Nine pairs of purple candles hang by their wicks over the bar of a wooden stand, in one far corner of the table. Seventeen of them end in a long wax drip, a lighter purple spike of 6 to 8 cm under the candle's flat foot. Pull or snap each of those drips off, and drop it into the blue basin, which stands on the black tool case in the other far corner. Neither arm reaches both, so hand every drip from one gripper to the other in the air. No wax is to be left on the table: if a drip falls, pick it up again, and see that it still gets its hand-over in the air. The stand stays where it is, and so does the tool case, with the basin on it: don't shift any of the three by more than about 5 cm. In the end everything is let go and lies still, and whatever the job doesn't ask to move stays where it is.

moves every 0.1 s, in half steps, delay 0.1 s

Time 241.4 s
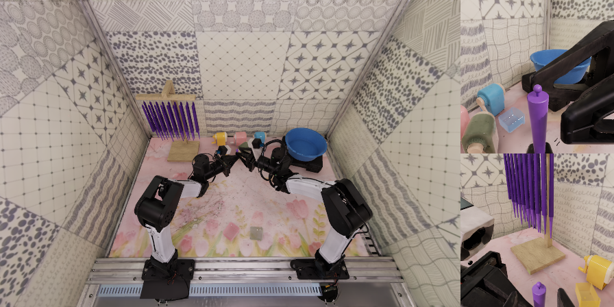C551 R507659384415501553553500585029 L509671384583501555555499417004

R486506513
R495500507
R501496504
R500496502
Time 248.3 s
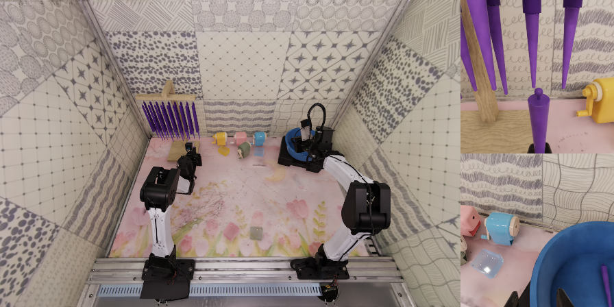C551 R577668410470545584594502533028 L453693412505509599600500495003

R348440417538444527500 L625392411521562494498
R345436416540442529500 L630396422521570494498
R345438414542440529500 L635422431513574495498
R345440416542442529500 L640446432506576499498
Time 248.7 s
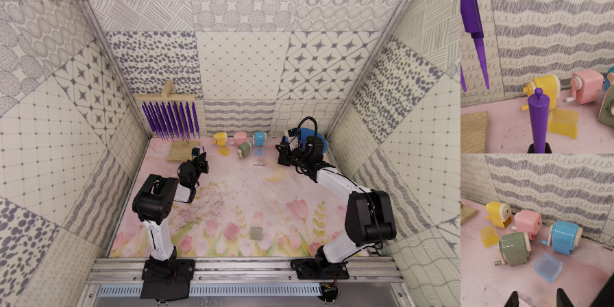C551 R554665398444530577582505557028 L469683399532504595595499468003

R348444417540446529500 L646452431504578499498
R348446419538450527500 L650450434502580500498
R365456432529460523500 L646442441504572499498
R380474446520470519500 L638438447506566499498
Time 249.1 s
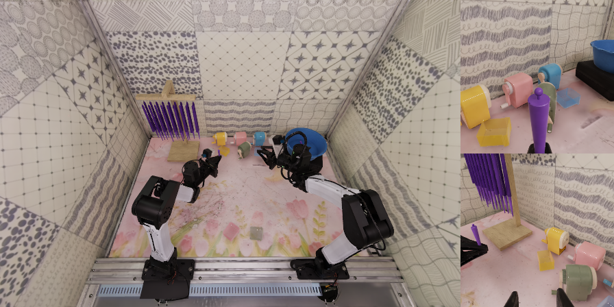C551 R529659386423510563563502578028 L490679391564504576576497436003

R414490464511482512500 L609450454506550499498
R439492477506492509500 L585460463504536499498
R470490492503500507500 L548476476502520502498
R490486500503504507500 L526486487500510502498
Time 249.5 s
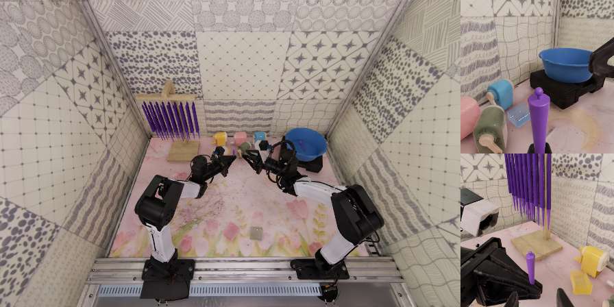C551 R514659380415504553553500585028 L506673386581501558558498419003

R499486504503504506500 L513488493
R501490504 L509484496
R498494502 L509482496
R498492502 L509480496
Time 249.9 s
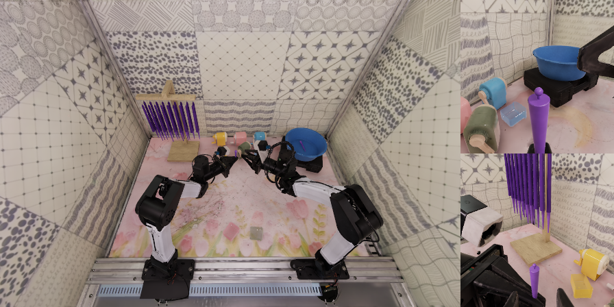C551 R514658380416503554554499584028 L508674385582503557557497418003

R498494500 L507480497
R498496500 L506482497
L502484498
L500484498
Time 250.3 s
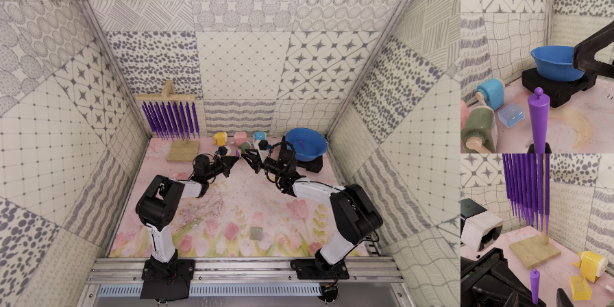C551 R514657380416501555555499584028 L509674385583503556556497417003

L500486498
L500490498
L500494498
L500500500
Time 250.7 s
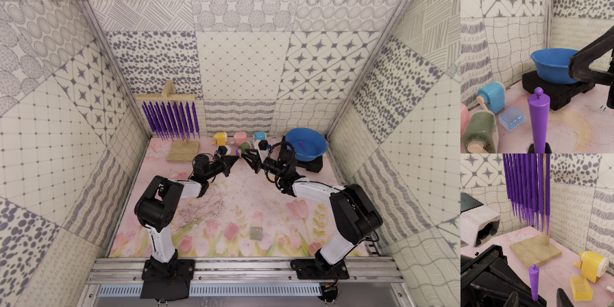C551 R514657380416501554554500584028 L509672385583502556556498417003

hold
R487502507
R474504511
R457508521
R450512526
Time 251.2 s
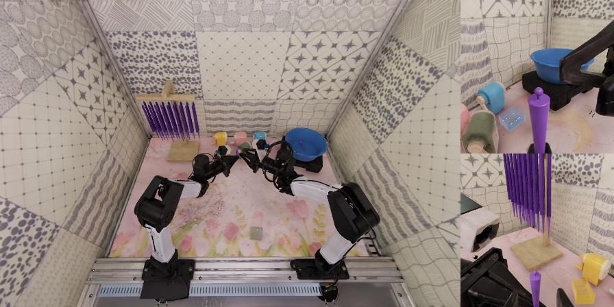C551 R511657381416501554554500584028 L509672384583502556556498417003

R458514526
R468514525
R487510515
R498502509
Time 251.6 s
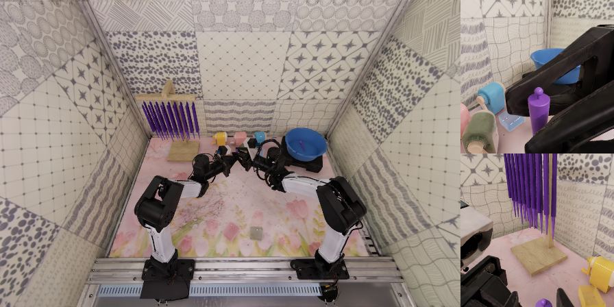C551 R503660385415502553553500585028 L509672384583502556556498417003

R503498504
R502496502
hold
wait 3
R502500500500500500472
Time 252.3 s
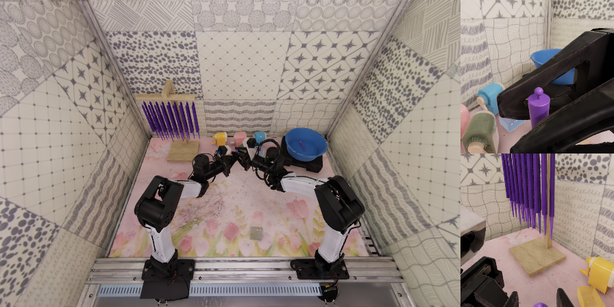C551 R503660386416501554554500584028 L509671384583502556556498417003

R502500500500500500472
R500500500500500500489
R500500498500498500492
R500500498500498500492
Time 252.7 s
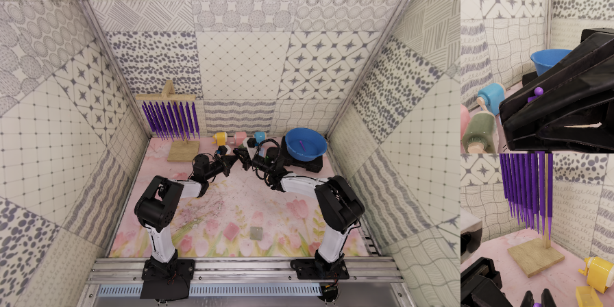C551 R503660386417501555555500583008 L509671384583501556556498417003

R500500498500498500492
L500502498500500500520
L498502498500500500520
R520500510 L480502494500498500515
R543500522 L462504491498496500500
R583498539498506498492 L429508493498484500500
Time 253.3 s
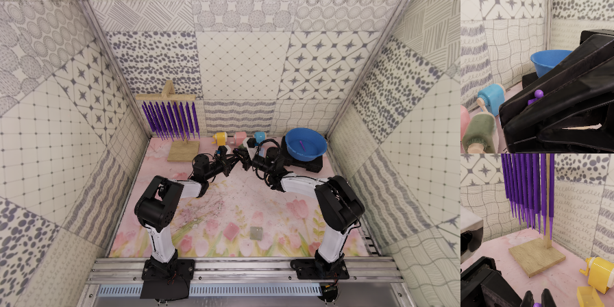C551 R504660386416501554554500584008 L508671384583501555555498417022

R618498553496514499492 L401504503500470500500
R643496554493524495492 L383502518502456500500
R652496548489530494492 L376502532502446500500
R657496541486536492492 L376506544502438500500
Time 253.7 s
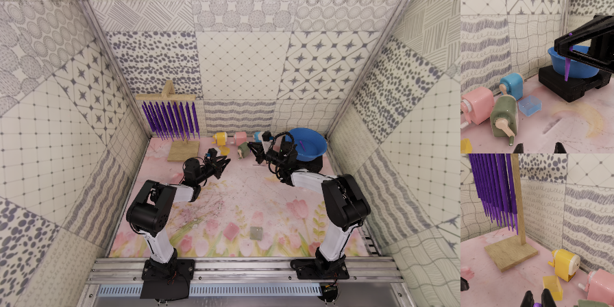C551 R524660397423502563563500577008 L495673384575502566566498425022

R659500541484540491492 L377510550502434500500
R663510542480544490492 L380512556502432500500
R665518543477548488492 L379510558502430500500
R668516547479552488492 L374516565500430498500
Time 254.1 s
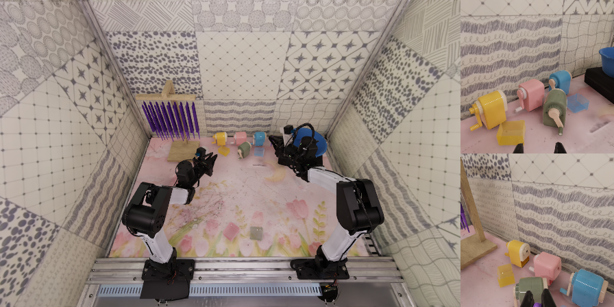C551 R550659405438508578578503562008 L479674391553501585585499447022

R669506551483554487492 L371528568498428498500
R671500551485552487492 L367534579496430499500
R673506552485550487492 L364528585498432498500
R660522550484544489492 L375518579500446498500
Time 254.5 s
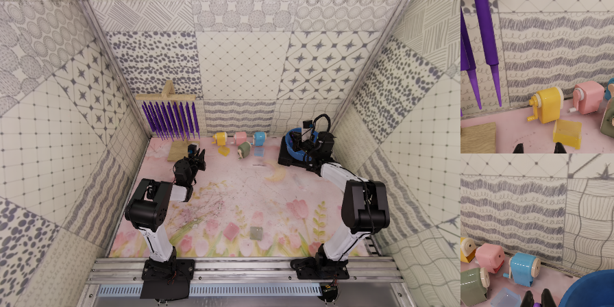C551 R577658414461516591592502539008 L462677401524502597597500476022

R644542548480538492492 L389516570500460498500
R606552534480526494492 L418518550498476498500
R578544524483518495492 L441520540496486499500
R543528512489510496492 L466524523494492499500
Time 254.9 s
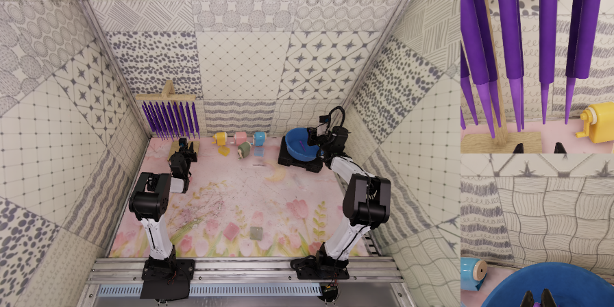C551 R599660421479521595598501522008 L447676412505499600600500495022

R522518506493506495492 L480526512494496499500
R508514500493504497492 L489528506492496500500
R508516500493504497492 L491528506491498498500
R508514500493504497492 L491528506492498500500
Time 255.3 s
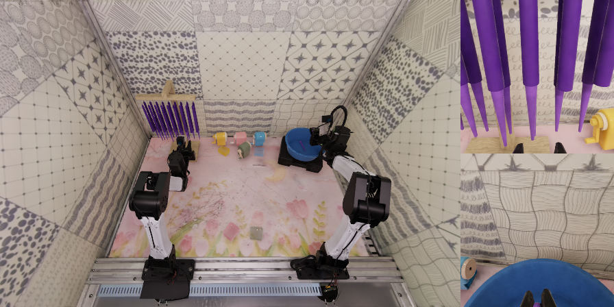C551 R602661422481523595598501520008 L445676414503498600600500497022

R506512501495504497492 L491528506492498500500
R506512501 L491524504494498499500
R504510501 L493516503
R502508502 L496504501
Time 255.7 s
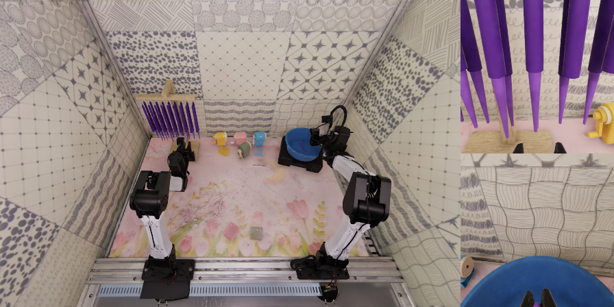C551 R602662422482525595598500518008 L444679414503502600600500497022

R500504500
hold
hold
hold
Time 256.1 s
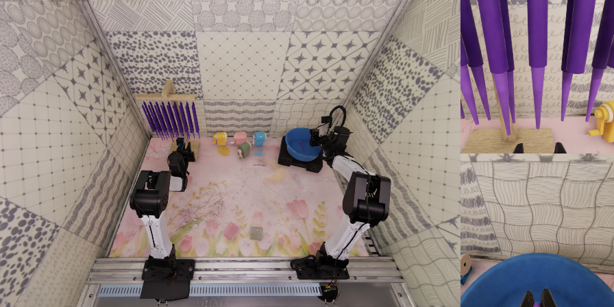C551 R603663422483526595598500518008 L443680414502502600600500498022

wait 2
R499518504494500499492 L500500520
R498538509485500497492 L500502541
R499568515471500495492 L500506555
R499592516458500494492 L502516553
R494602513456500492492 L502520530494500499500
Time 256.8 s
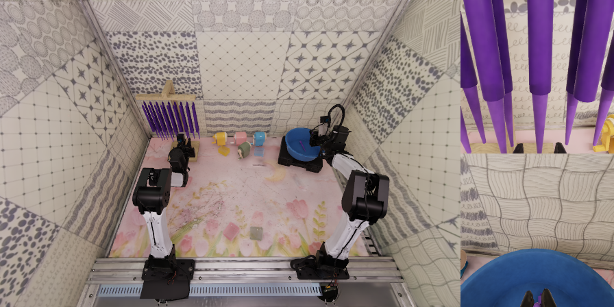C551 R604667425484532593599500517008 L443678421502499600600500498022

R489604508456498494492 L501518514494500499500
R489582498469498496492 L500516502494500499500
R493558493479498498492 L500514500
R494534491489498498515 L500510500496500501495
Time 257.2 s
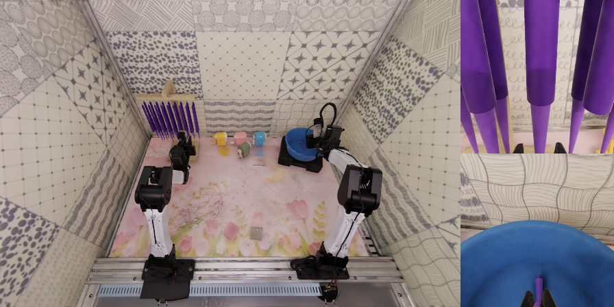C551 R604680427485548586599500517008 L443679423502501600600499498022

R493520495496498499515 L500508500498500500495
R493514495496498501512 L500508500498500500480
R493512495 L500506500498500500483
R484496491496500501506 L500506500498500500495
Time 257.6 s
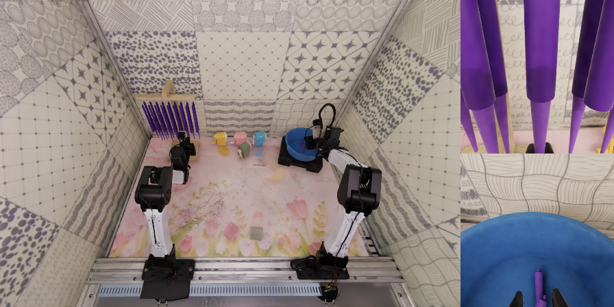C551 R604681427485550586599500517022 L443680423502501600600499498005

R473478485496500501506 L500506500
R447452468 L500516500
R423424452 L500524500
R399400430509488506500 L503534483
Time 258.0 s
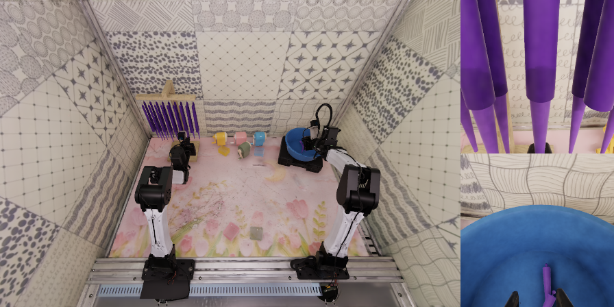C551 R599681425485553584598499518027 L443680424502501600600499498004

R384400415516480511500 L506542466
R376426406518470517500 L527540430494504501498
R368446409520462521500 L550536399492508502498
R359454413527452523500 L589506383494528501498
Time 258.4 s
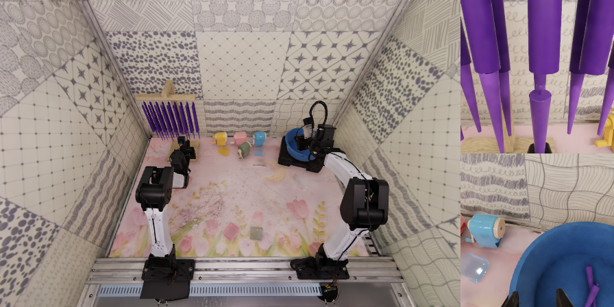C551 R582668413475547585596500528027 L444686418502503600600499498004

R353450412532446526500 L623436387512546498497
R349444413536444528500 L639392408524560495498
R347438414540442529500 L647398417522570496498
R345438414542442529500 L651424426516574497498
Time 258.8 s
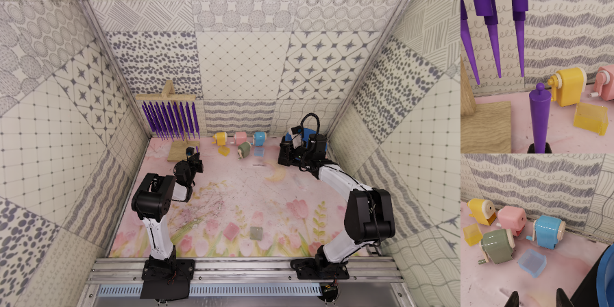C551 R560666401451535580586505551027 L460686402523507597597499477004

R345440414542442529500 L655446425508578498498
R347444415538446527500 L659458426504580499498
R350446417536450528500 L663456428502582500498
R364458430529460523500 L659444437506574499498
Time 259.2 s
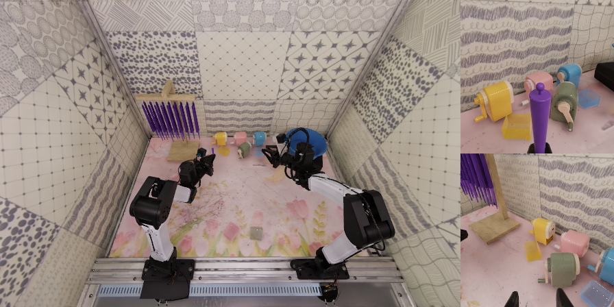C551 R535661389427516567568503573027 L483680393557504582582497443004

R381478444522468518500 L652442442508566498498
R416492463511482512500 L619454451506550499498
R441496477506492509500 L588470459502536502498
R471492487503498507500 L548490472500520502498
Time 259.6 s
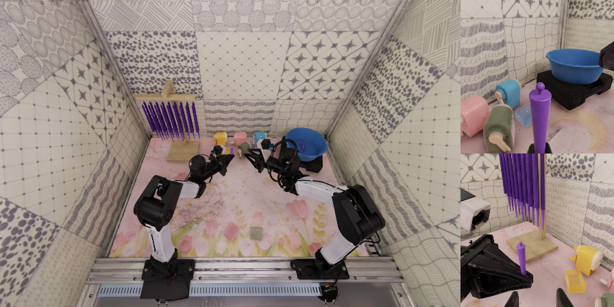C551 R516658381416504554554499584027 L505672387579501561561498421004

R489490496503502506500 L523498483500510502498
R498490500 L512498489500506502498
R500494500 L509496492
R498494498 L509494492
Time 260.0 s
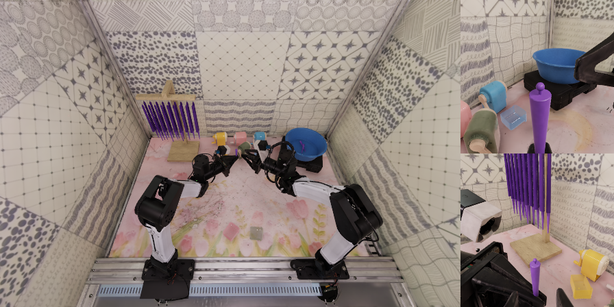C551 R514658380416502554554499584027 L508672385582502556557497418004

R498494498 L509492492
R498496498 L507490495
L505490495
L504490497
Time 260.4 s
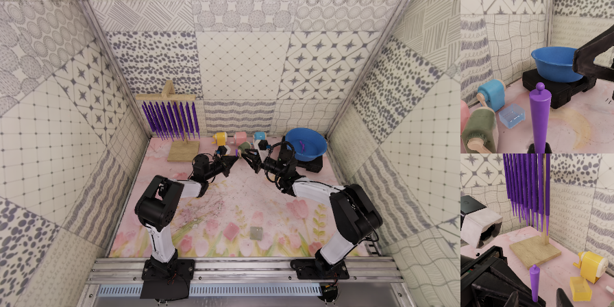C551 R514657380416501554554499584027 L508673385583503556556497417004

L504492497
L502492498
R500504498 L500492498
R500504498 L500494498
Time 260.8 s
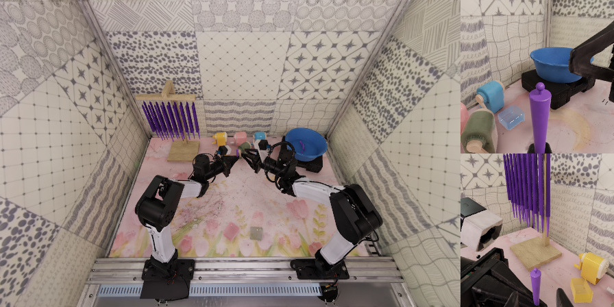C551 R513657380416500554554499584027 L509672385583502555555498417004

R500504500 L500494498
R502504500 L500494498
R502504500 L498494498
R502504500 L498494500
R502504500 L498494500
R502504500 L498494500
R502504500 L498496500
R500504500
R502504500
R500504500
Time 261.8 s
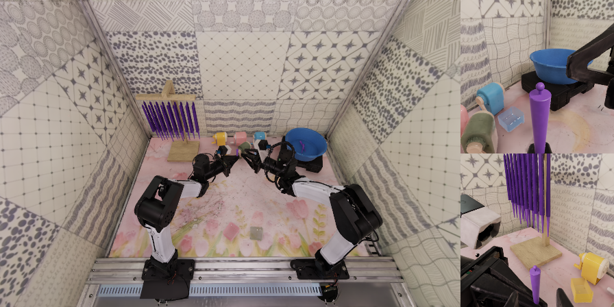C551 R513657380416501554554499584027 L509671384583502555555498417004

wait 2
R489504506
R476506513
R457508522
R445498529
R449488530
R460486526505502503500
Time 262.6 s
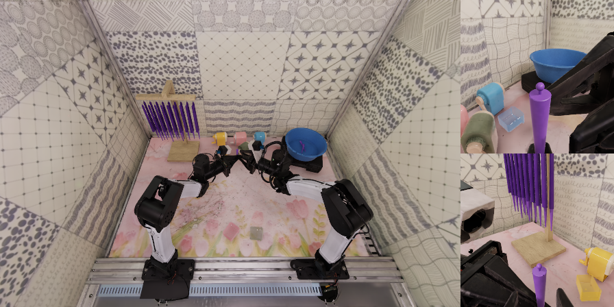C551 R507662383415503553553501585027 L509671384583502555555498417004

R477484519505502503500
R488480512505502503500
R493478507505502503500
R493478505505500503500
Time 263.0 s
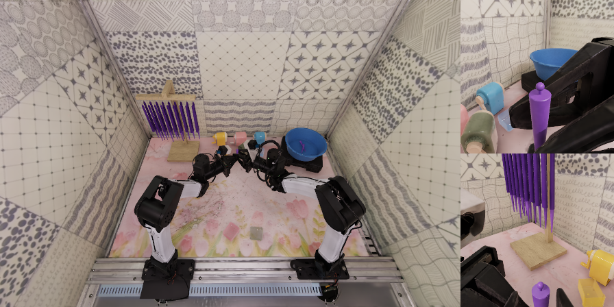C551 R505663385416504554554501584027 L509672384583502555555498417004

R493476505505500503500
R493476505505500503500
R493480505
R494490503
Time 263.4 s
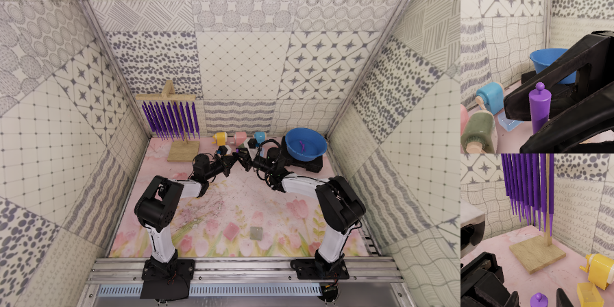C551 R504661385416502554554500584027 L509672384583502555555498417004

R498500500500500500472
R500504500500500500472
R500504500500500500490
R498504498500498500492
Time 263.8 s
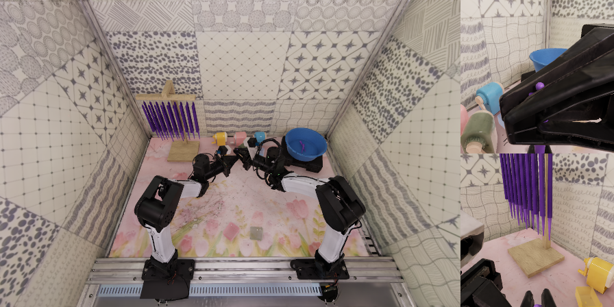C551 R504660386416501555555500584008 L509672384583502555555498417004

R498502498500498500492
R498502498500498500492
L500500498502500500520
L498500498502500500520
R520502510 L478500494502498500515
R543496520 L460502492500494500500
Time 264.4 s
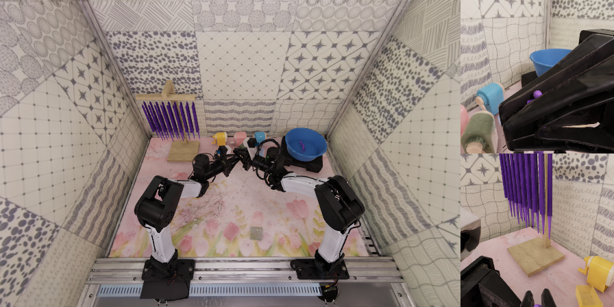C551 R504661386416502555555500584008 L509671384583502555555498417022

R585490539500506500493 L426508494500482500500
R622490554498514498492 L399508503500472500500
R649490557495526497492 L377508520502458500500
R659488551491532494492 L366510534502446500500
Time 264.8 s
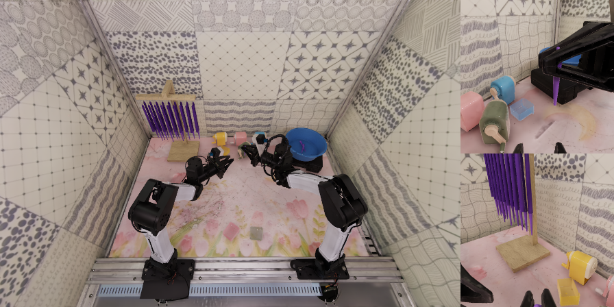C551 R517661394419502559559501581008 L498673383579502561561498421022

R663484542488538492492 L366512544502438500500
R664482539488542492492 L367516550500434500500
R669488541488546490492 L370514556502432500500
R672498544486550489492 L369514558502430500500
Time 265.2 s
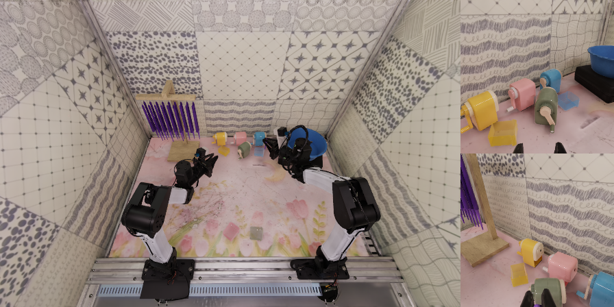C551 R542660403433508574574503567008 L480674390559502581581499441022

R674500548485552487492 L363520563500430500500
R677490549487554486492 L358532568496428499500
R677484551489552486492 L356542577494430499500
R677492551489552486492 L355536583496434499500
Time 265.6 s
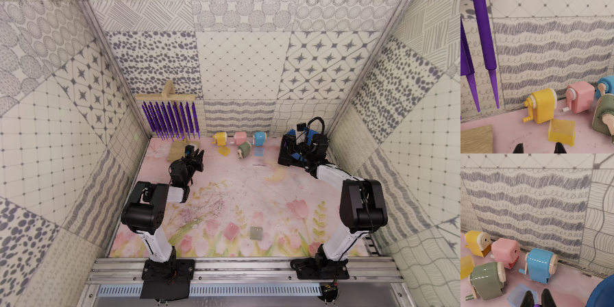C551 R569661412455517587589505545008 L461675399530501595595500470022

R664508548488544488492 L368526578500450498500
R649528544486538490492 L383524569500464498500
R614534531486528492492 L414524551498478498500
R585524520489520494492 L440524538496488499500
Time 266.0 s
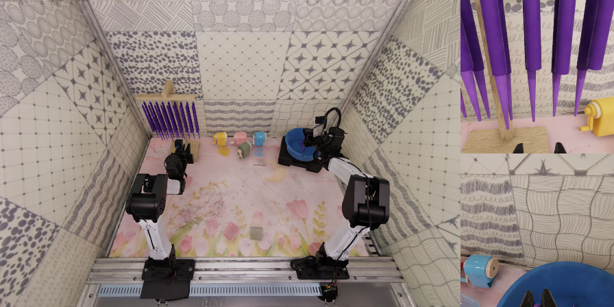C551 R594661421476521595597502525008 L442677411506500600600500494022

R549508509495512493492 L469524520496494499500
R527498503497506494492 L484528511493496497500
R514496499499504494492 L491534506491498498500
R514498497 L493532505491498498500
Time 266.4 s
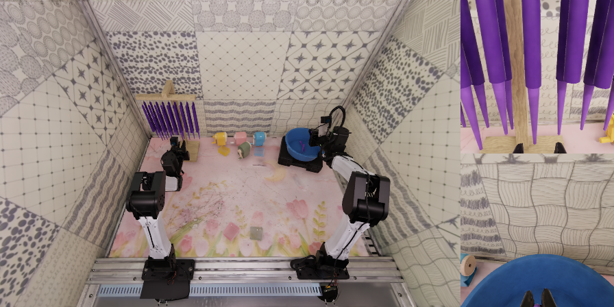C551 R601663423481525595598502519008 L437676414503498600600500497022

R512496498 L493532505491498498500
R514496499 L493532505491498498500
R510494498 L493528505493498497500
R508494498 L493518503
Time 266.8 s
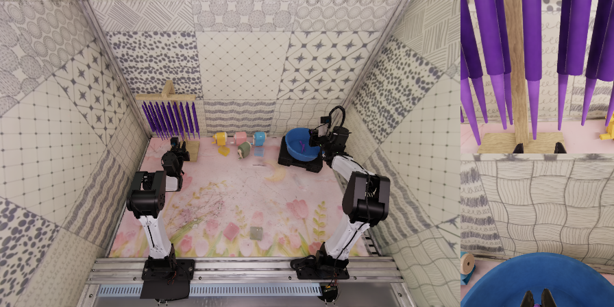C551 R602664423482526595598501519008 L437679414502501600600500498022

R506494499 L494506501
R506494499
R504494499 L500496500
R502494500
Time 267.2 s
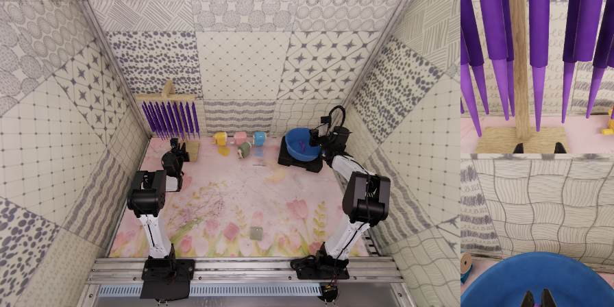C551 R602664423483526595598500518008 L436681414502502600600499498022

R500494500
R498494498
R498494498
R498494500
R498494500
R498494498
R498496498
R498496498
R500496498
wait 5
R499518504494500499492 L500504520
R498538509485500499492 L500510541
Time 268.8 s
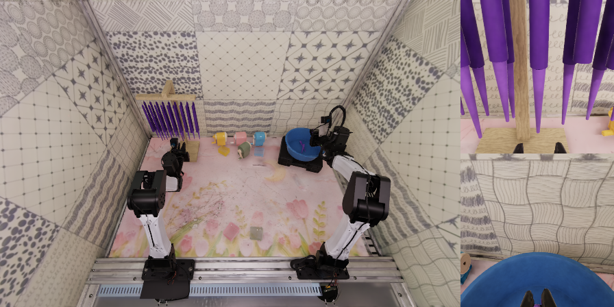C551 R603664423483526595598500518008 L436680414502502600600499498022

R497566515471500495492 L500512553
R498596521458500494492 L502520553
R498620523452500493492 L502522532492500502500
R493644516450498493492 L503522516492500502500
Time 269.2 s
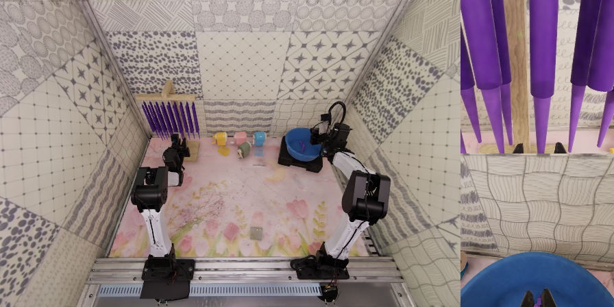C551 R604665425484533593599499517008 L436679422502498600600499498022

R491630504458498496492 L503522504492500500500
R491600498471498497492 L502520502492500502500
R493568497481498498514 L500520502492500502495
R494550501487498498514 L500520502492500502495
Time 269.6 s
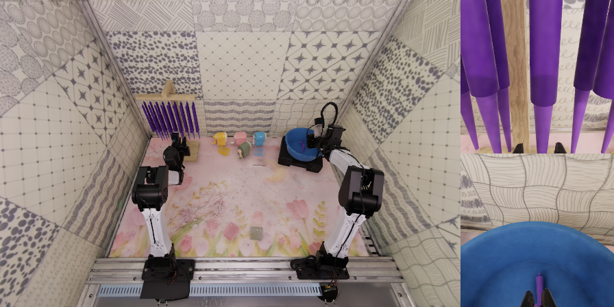C551 R604677426485547587599500517009 L436680423502499600600499498021

R492546502489498498512 L500518502494500501480
R492542502490498500500 L500512502496500501482
R483524497490498500507 L500506500498500500495
R472508491490498500507 L500506500
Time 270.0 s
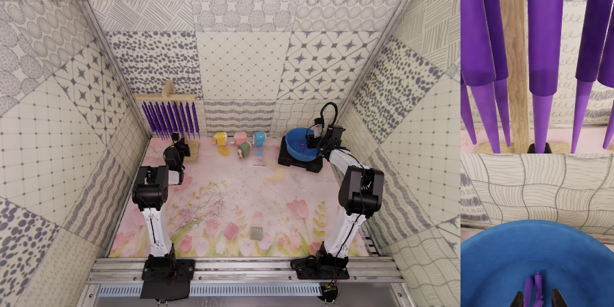C551 R604677426486547587599499517023 L436681423502501600600499498004

R446482474490498500500 L500516500
R425454458492498500500 L500526500
R398430438503488504500 L503534483
R385432420508480511500 L505542464
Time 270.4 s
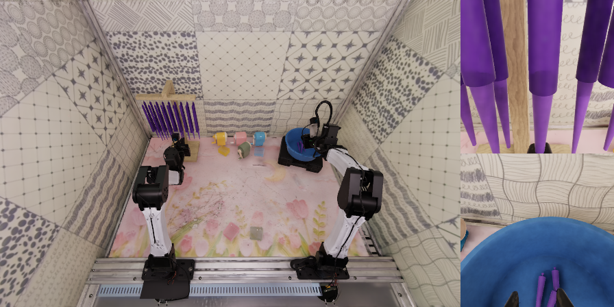C551 R595673423484549586598498519028 L436681424502499600600499498004

R377462412511470514500 L530540425494504499497
R370482417514462518500 L555534396490508500497
R360490421518452521500 L602500383494528501497
R353484423525446524500 L630426391514544499497
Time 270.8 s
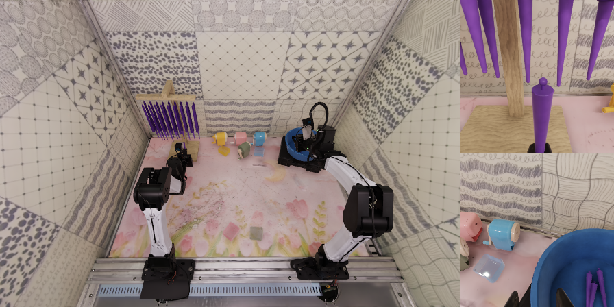C551 R577663409470542586595501533028 L441694412504510599600499496004

R348474421529442525500 L646388411524560497497
R346468422534440526500 L653396417522570496497
R342466423534440526500 L659420426516576497497
R344470422534442526500 L663440426508580498497
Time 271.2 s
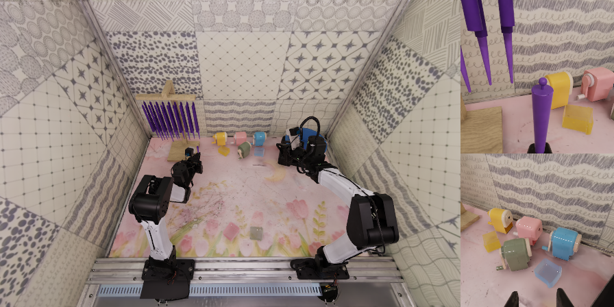C551 R554662397444527578582504557028 L462683400531505595595498469004

R345474424531446525500 L671452428504582499497
R347476426531450523500 L676448431504582499497
R362486441524460520500 L667438439508574498497
R378504456515470515500 L654438444508566498497
